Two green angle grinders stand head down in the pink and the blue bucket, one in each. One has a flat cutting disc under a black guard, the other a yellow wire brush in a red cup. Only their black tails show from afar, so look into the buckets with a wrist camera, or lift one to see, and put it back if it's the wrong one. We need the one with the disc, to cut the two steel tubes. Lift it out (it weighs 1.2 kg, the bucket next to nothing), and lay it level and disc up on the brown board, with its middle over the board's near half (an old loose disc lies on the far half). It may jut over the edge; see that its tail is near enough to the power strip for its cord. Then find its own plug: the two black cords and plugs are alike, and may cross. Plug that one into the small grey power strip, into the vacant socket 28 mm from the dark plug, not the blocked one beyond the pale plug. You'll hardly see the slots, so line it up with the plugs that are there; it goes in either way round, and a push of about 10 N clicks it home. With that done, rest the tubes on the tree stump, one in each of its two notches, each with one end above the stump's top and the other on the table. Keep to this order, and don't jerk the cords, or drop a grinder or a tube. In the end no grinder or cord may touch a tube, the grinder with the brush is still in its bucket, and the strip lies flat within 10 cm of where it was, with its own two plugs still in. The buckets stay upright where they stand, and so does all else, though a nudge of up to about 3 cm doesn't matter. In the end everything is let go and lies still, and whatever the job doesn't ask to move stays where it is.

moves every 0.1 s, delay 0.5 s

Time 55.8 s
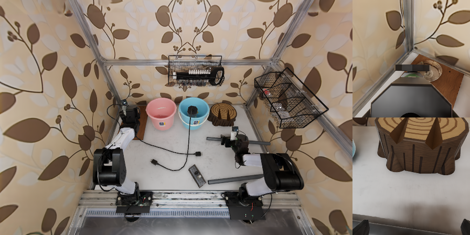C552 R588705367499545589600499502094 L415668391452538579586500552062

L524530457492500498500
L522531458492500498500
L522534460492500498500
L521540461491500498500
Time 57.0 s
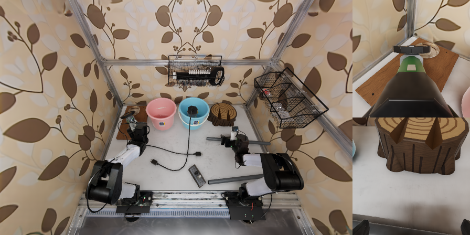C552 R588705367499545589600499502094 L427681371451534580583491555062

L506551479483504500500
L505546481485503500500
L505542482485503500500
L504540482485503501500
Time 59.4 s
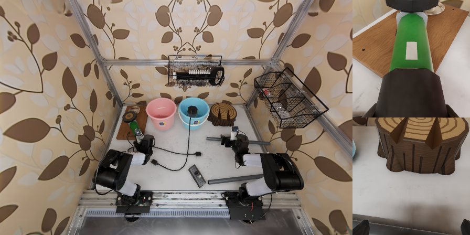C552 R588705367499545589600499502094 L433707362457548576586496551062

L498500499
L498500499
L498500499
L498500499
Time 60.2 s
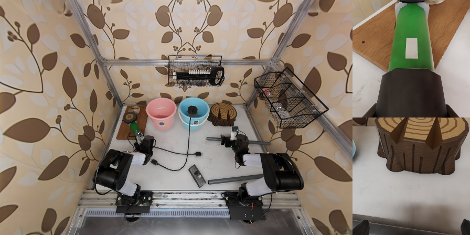C552 R588705367499545589600499502094 L433709361457551575586499550062

L498499500
L498499500
hold
hold
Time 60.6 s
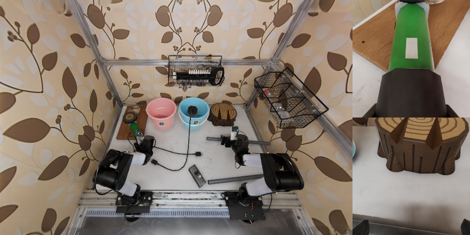C552 R588705367499545589600499502094 L433709361457551574586499551062

hold
hold
L499500500
L500501500
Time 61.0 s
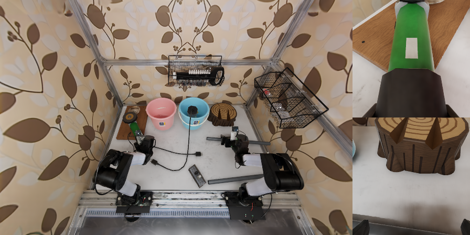C552 R588705367499545589600499502094 L433709361457551574586499551062

L500501500500499501523
L500501499500499501523
L502500501501500500515
L507497506504502498500
L508496507504502498500
L508496507504502498500
L511487501504502497500
L512478495504502498500
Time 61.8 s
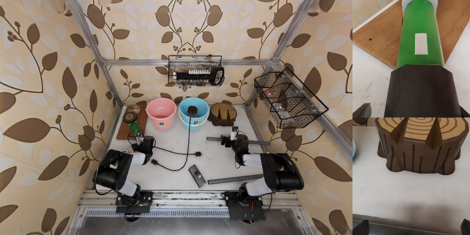C552 R588705367499545589600499502094 L431711359453553571585504553084

L516463486503501498500
L516453479
L520453473500501499500
L521458468497502501500
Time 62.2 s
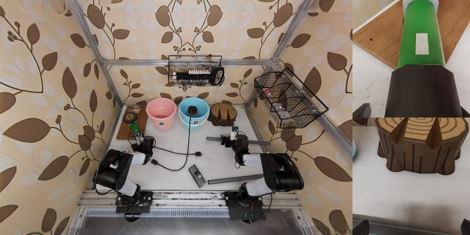C552 R588705367499545589600499502094 L432710359454552571585504553084

L526480467492507503495
L529497470490511505495
L527508475490512505500
L530509478492513505494
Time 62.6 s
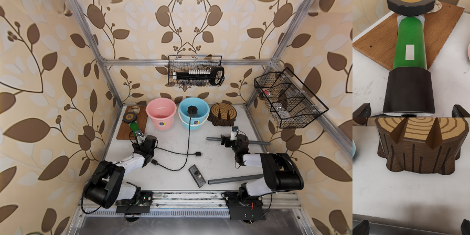C552 R588705367499545589600499502094 L439696355458548577587497549084

L533505481494514503495
L532503484496514502500
L533503485496514502495
L537503485495515501495
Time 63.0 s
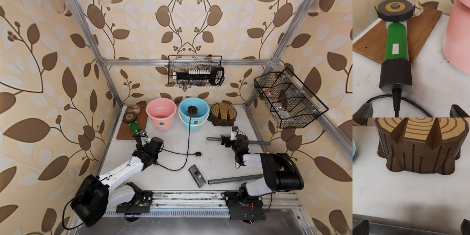C552 R588705367499545589600499502094 L450691347466552579592502538080

L536503486495515501500
L538503486495516501494
L541504485494517501495
L540505486494517501500
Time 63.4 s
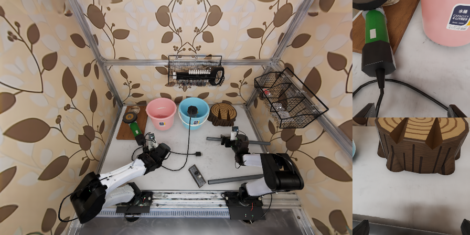C552 R588705367499545589600499502094 L460693341477555581597507522073

L541505485494518501495
L543505485493519501495
L543503486494518500500
L546503487494520499500
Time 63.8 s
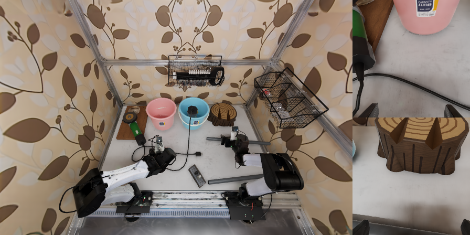C552 R588705367499545589600499502094 L471695337489557581599511506066

L548504486493522499500
L540503489494519499500
L542502491494521500495
L544503493493524500495
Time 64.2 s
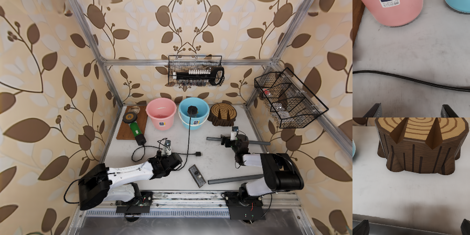C552 R588705367499545589600499502094 L482698332500562579598514488061

L548504495492527500494
L549504496492530500500
L547504499492531499500
L544503501492531499500
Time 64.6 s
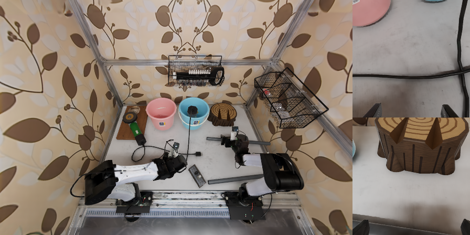C552 R588705367499545589600499502094 L492700329512566574595515471059

L543503503492532499500
L543502503492533499500
L541502504492534499500
L539502505492534499500
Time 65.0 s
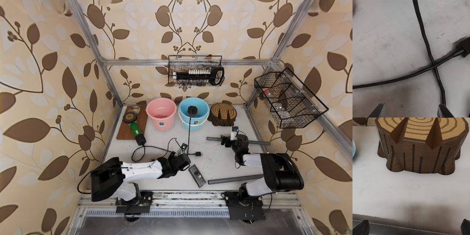C552 R588705367499545589600499502094 L502704328526572564584516449054

L538501505492534498500
L536502504492534498500
L533503501492533499500
L528504497492530499500
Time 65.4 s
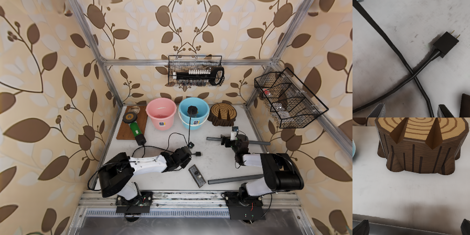C552 R588705367499545589600499502094 L511707331537579549568513428054

L523503495493527499500
L516501492494520499500
L514500493494517499500
L513499494494515498500
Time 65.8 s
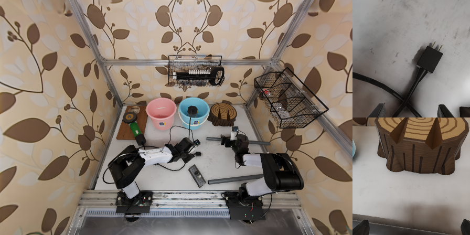C552 R588705367499545589600499502094 L519709337547582533547509412054

L513500496494515498500
L512500497494514498500
L512500496494514498500
L512500495494513498500
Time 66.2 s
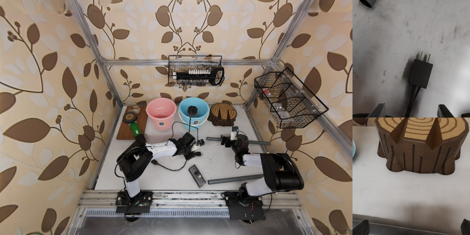C552 R588705367499545589600499502094 L524711338550584521530506405054

L509499494495510498500
L507498493496508498500
L505497493496506497500
L506496494496505497500
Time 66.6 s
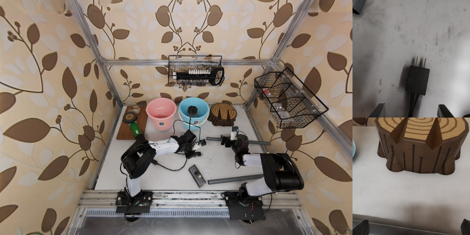C552 R588705367499545589600499502094 L526712339550585513521503402054

L507496495496504497500
L507496495496504497500
L505497496497503497500
L503498496498502498500
